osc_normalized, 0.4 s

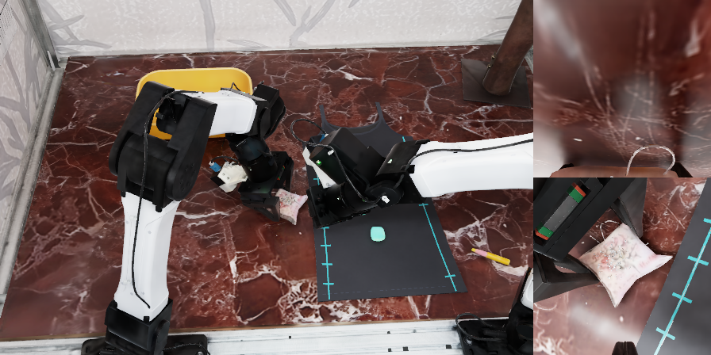R 228 13 71, 35 39 -85, 38 -89 -24, 1. L 290 72 14, -15 -35 -92, 92 -40 0, 60. Camera -315 130 883, 61 -3 -79, -5 -100 0

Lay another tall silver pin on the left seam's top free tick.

[-0.068, -0.049, -0.038, -0.134, 0.346, -0.241, 1.00, 0.000, 0.000, 0.000, 0.000, 0.000, 0.000, 0.10]
